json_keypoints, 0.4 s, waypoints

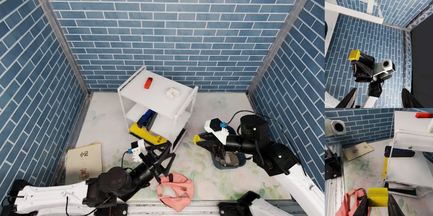R 189 -91 326, 34 84 -41, 93 -36 3, 27. L 121 30 374, 63 -77 13, 9 23 97, 64. Camera -125 63 893, 64 -2 -77, -1 -100 1
{"right": {"points": [147.3, -192.1, 375.9, 166.5, -82.4, 325.5, 210.5, -99.6, 326.9]}, "left": {"points": [45.9, 121.8, 359.1, 125.2, 39.6, 415.0, 117.7, 20.0, 333.8]}}

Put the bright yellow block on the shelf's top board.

{"right": {"points": [98.4, -157.1, 413.6, 123.8, -40.3, 392.4, 157.9, -53.4, 392.7]}, "left": {"points": [45.9, 121.6, 359.0, 125.3, 39.6, 415.3, 117.7, 19.7, 333.0]}}
